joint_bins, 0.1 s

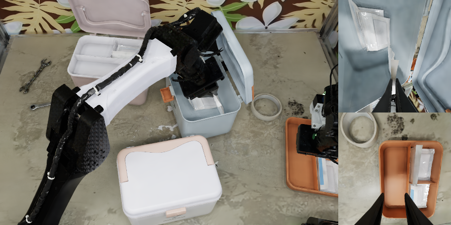R joints -12 71 41 -42 0 1, 244 -350 75, 28 -7 -96, -21 -98 0, 43. L joints -44 134 131 -60 17 -62, 368 -111 150, 10 -48 -87, 22 -84 49, 9. Camera -98 16 789, 54 -2 -84, -3 -100 0

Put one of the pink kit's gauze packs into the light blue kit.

128 128 128 128 128 128 115 128 130 128 126 127 129 0
